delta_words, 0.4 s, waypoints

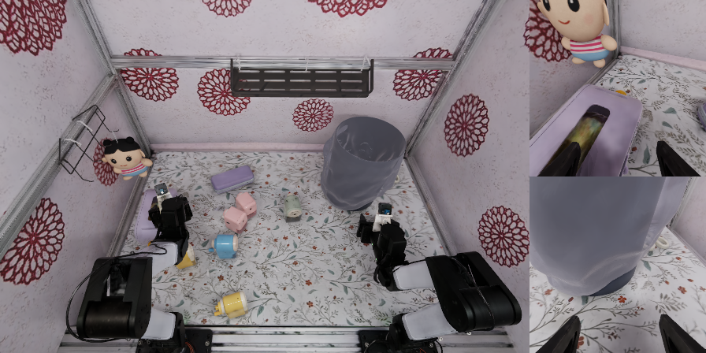R 366 793 485, 14 32 94, 99 -6 -12, 73. L -320 752 515, -44 36 82, 89 3 46, 68. Camera 879, 0 76 65, 100 0 0

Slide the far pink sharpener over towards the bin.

R left 151 up 5 near 61 ccw 20 tipleft 2 close 1 L right 102 up 13 away 26 tipnear 23 ccw 3 tipright 17 close 1
